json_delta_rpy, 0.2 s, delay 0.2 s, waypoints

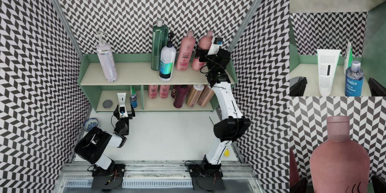R 576 -299 521, 99 0 15, 0 -100 0, 93. L 363 216 205, 99 9 12, 9 -100 1, 94. Camera -110 65 899, 63 1 -78, 0 -100 -1

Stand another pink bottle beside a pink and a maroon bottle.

{"right": {"position": {"x": 20.9, "y": -0.1, "z": -14.2}, "rotation": {"roll": 0.3, "pitch": 1.4, "yaw": -0.4}, "grip": 1.00}, "left": {"position": {"x": 0.0, "y": -0.5, "z": -0.2}, "rotation": {"roll": 0.2, "pitch": -0.2, "yaw": 0.2}}}
